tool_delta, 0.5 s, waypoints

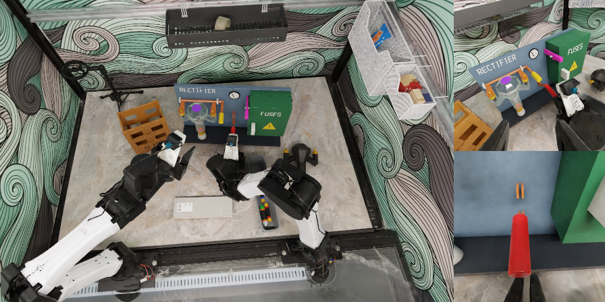R 16 918 491, 13 30 94, 99 -1 -14, 5. L -129 698 378, 47 27 84, 83 17 -52, 49. Camera 992, -1 89 46, 100 1 0

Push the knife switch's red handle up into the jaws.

R555494509503502499499 L500500500500500500501
